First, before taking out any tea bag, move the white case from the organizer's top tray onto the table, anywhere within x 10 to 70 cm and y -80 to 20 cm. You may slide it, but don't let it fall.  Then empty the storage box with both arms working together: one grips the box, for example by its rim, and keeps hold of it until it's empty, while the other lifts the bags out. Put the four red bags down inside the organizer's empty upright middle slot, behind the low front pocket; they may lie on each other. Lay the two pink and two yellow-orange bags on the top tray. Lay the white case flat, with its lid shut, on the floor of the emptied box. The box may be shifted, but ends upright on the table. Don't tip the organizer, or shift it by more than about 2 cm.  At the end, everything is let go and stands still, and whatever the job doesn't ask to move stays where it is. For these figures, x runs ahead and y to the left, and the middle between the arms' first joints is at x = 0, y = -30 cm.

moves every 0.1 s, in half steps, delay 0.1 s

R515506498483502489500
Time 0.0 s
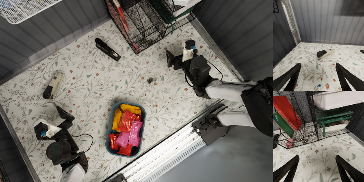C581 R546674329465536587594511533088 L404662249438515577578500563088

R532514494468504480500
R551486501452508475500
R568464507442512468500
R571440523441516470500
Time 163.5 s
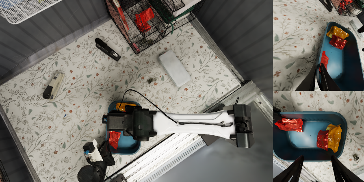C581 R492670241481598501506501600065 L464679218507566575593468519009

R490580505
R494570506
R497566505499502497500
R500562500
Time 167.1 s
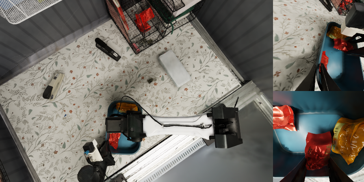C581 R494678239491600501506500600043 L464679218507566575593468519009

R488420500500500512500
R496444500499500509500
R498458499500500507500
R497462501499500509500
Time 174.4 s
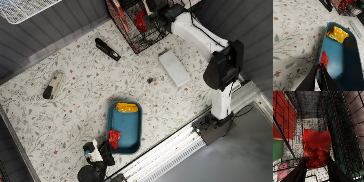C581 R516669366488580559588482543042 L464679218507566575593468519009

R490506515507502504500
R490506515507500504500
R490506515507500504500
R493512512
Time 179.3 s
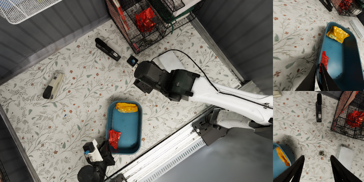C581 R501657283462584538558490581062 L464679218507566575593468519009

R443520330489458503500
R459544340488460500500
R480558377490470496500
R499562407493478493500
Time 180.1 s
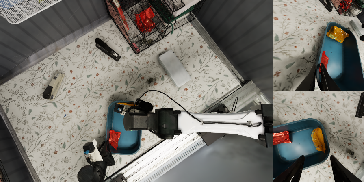C581 R495668251458588521532492594062 L464679218507566575593468519009

R498498492
R498498492
R500498493
R501496494
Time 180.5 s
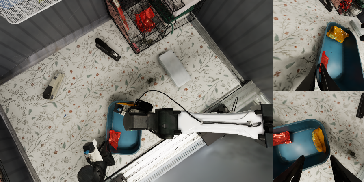C581 R494668251458588520532494594062 L464679218507566575593468519009

R500494496
R499492497
R499492497
R500492500
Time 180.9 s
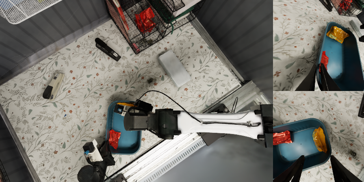C581 R494668250457588520532494595062 L464679218507566575593468519009

R500492500
R500496500
hold
hold
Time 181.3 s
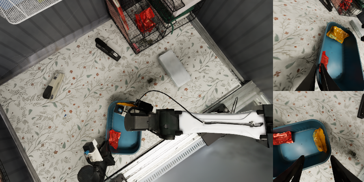C581 R494667250456588520532495595062 L464679218507566575593468519009

hold
R492522505506498499500
R484542507512496500500
R474556507512496500500
R466566509510496499500
R463558517507498500500
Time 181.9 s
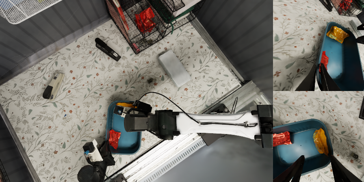C581 R492673250455587521530493595062 L464679218507566575593468519009

R467548522506498501500
R472544525
R478550524
R481556523504502498500
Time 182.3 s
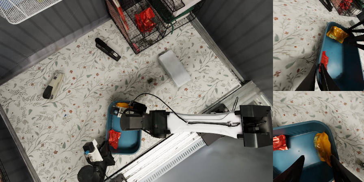C581 R488678251453586521529492595062 L464679218507566575593468519009

R481560519
R479560511
R479560508501502494500
R482562503503502492500
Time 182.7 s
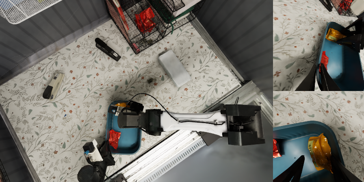C581 R485686252454586522530492595062 L464679218507566575593468519009

R481556500503500492500
R486542503501500494500
R497534505503502492500
R505526508503502492500
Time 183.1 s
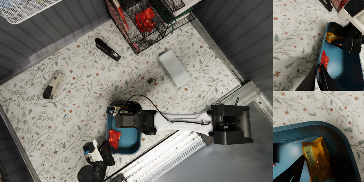C581 R482690251453586522529492595062 L464679218508566575593468519009

R506526509501502491500
R506524509501502491495
R506524509503502492495
R506520506503502492490
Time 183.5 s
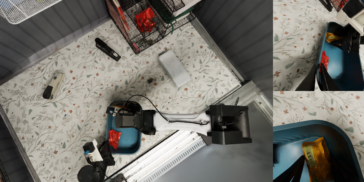C581 R482691251454586522529491595058 L464679218508566575593468519009

R506516506501502494490
R507514507501502494490
R511516505501502494490
R512516500500500493490
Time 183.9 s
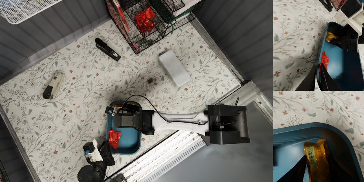C581 R481690252454586523530490595046 L464679218508566575593468519009

R513518499500500493490
R514518497498500492490
R514520497498500492490
R515520498498500492495
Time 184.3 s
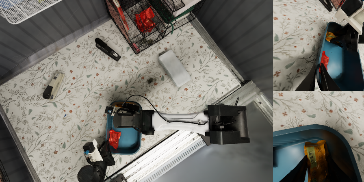C581 R481690252454585524530490595043 L464679218508566575593468519009

R517520496498500492495
R517520496498500492495
R517520496498500492505
R517520496498500492500
R517520496498500492500
R517520496498500492500
R515520498498500492500
R515520498498500492500
R515520498498500492500
R522502495497500489500
R529482492498500485500
R535460489497500482500
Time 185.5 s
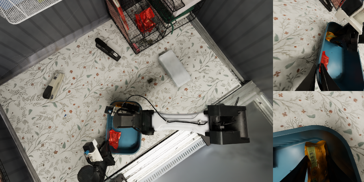C581 R481690252455586524530489595042 L464679218508566575593468519009

R537438490497500482500
R526412488499500490500
R511390486500498500505
R492378486500498512500
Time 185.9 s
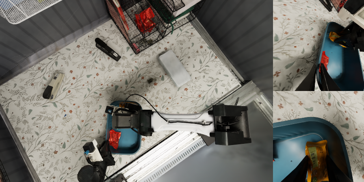C581 R485684251464590523529487595039 L464679218508566575593468519009

R482376487500498519505
R485404490499500516500
R488430493500500514500
R493448493500498512500
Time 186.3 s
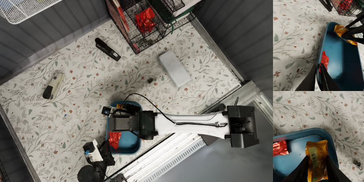C581 R483675250462590523530488595038 L464679218508566575593468519009

R492454495501498513500
R490452494500498514500
R487450494500498514500
R489454495500498514500
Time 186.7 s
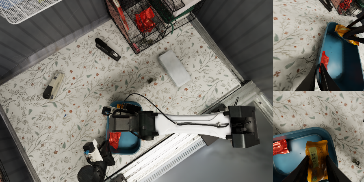C581 R484673250462589523529488595038 L464679218508566575593468519009

R489466498500500512500
R491482499500500507500
R493496500
R494500499
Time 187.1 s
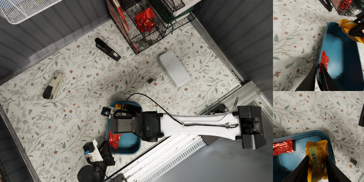C581 R483669250458588523530489595038 L464679218508566575593468519009

R496500500
R496502500
R497502501
hold
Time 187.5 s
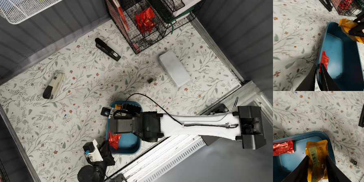C581 R483669250457587523530490595038 L464679218508566575593468519009

hold
hold
R502504501
R502504501
R502504501
R502504501
hold
R502504501
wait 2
R515484517501506498500
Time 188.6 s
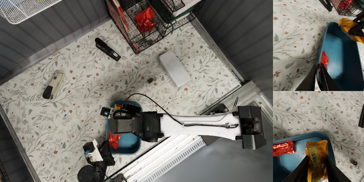C581 R482668250457587523530490595038 L464679218508566575593468519009

R530464531500512500500
R554438560501518503505
R573410583499524509505
R596400610500530514500
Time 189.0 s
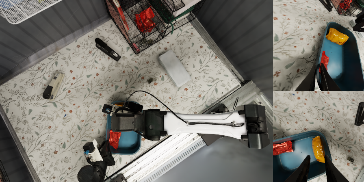C581 R486661256456586526536491593031 L464679218508566575593468519009

R500500500500500500505
R500500500500500500505
R484526476499492494505
R510500504498500499505
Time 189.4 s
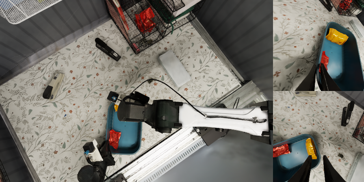C581 R488657260454584528540491591025 L464679218508566575593468519009

R509488513498502503505
R508490505499502502505
R508492503499500502505
R506492501499500502505
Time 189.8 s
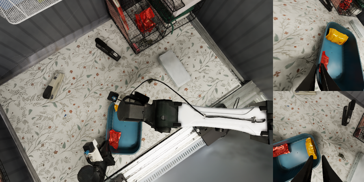C581 R489657261454584529541491591017 L464679218508566575593468519009

R506494501499500502505
R506498501498500499505
R506504499498500499505
R504506498499500497505
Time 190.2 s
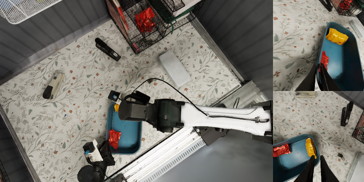C581 R489655262453583529542492591010 L464679218508566575593468519009

R504506498499498497505
R501502498498500499505
R501502498498500499505
R500502500500500500505
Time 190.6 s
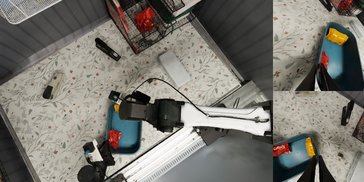C581 R489656261454584529541492591003 L464679218508566575593468519009

R500500500500500500505
R500500500500500500505
R500500500500500500505
hold
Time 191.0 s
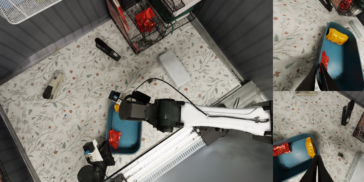C581 R489656261454584529541492591000 L464679218508566575593468519009

R502508485501488491514
R506518471499476483512
R505526458500466477522
R502530452500460474514
R494534449499460476524
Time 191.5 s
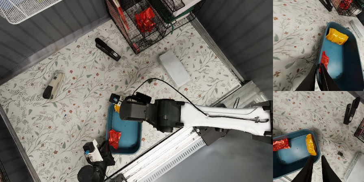C581 R492658258458588524531489594025 L464679218508566575593468519009

R490538451499462478516
R489540460498468480526
R487542464499472483518
R477542469499478487527
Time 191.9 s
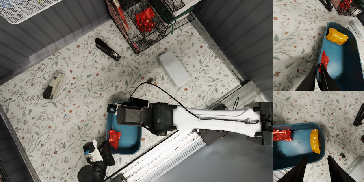C581 R492663253464592517515488598058 L464679218508566575593468519009

R470542472499484490518
R463544479500488496510
R462546486500492500500
R467550493499494502500
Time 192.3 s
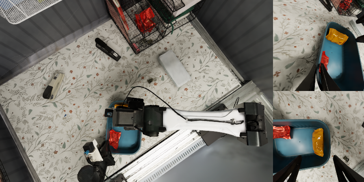C581 R490670251468593515510487599076 L464679218508566575593468519009

R473556495
R479558499
R480556502
R477550502
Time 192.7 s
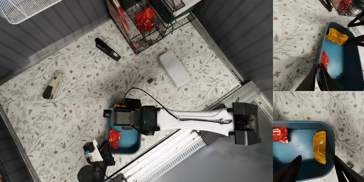C581 R487676250467593514508488599076 L464679218508566575593468519009

R477548502501496498500
R482550498499498497500
R486552496498498496500
R487546487492498497500
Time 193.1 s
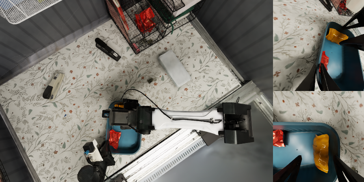C581 R485681250467593514508488599076 L464679218508566575593468519009

R487544480489498498500
R486542477487498499500
R485542474486500500500
R489544476486500500500
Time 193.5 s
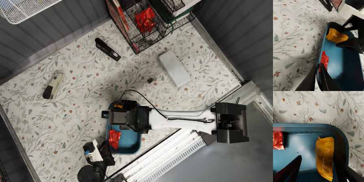C581 R484684248466594510507492599076 L464679218508566575593468519009

R490546475486500500500
R497550479488500497500
R504556479488500493500
R504546486493500493500
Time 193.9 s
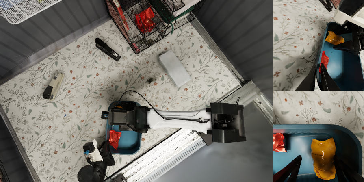C581 R483688246466594505507497600076 L464679218508566575593468519009

R502534489494500494500
R500526493495500497495
R500522493497500498495
R500522493497500498490
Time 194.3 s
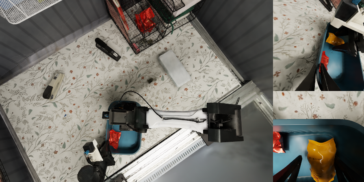C581 R483690246467594504507499600071 L464679218508566575593468519009

R500522493498500496490
R500520496498500496490
R499514497499500497490
R498504499500500500490
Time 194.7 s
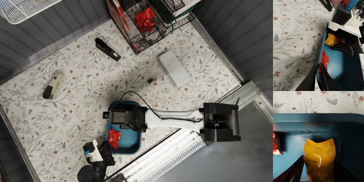C581 R484693245469595503508499600057 L464679218508566575593468519009

R497498501499500502490
R497498501500500500490
R498498499500500500490
R500498500500500500490
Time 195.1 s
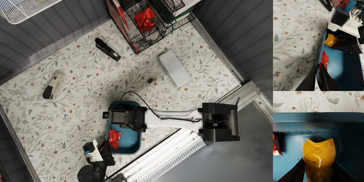C581 R484693245468595503508500600048 L464679218508566575593468519009

R499498502500500500495
R500498500500500500495
R500498500500498500495
R500498500500500500505
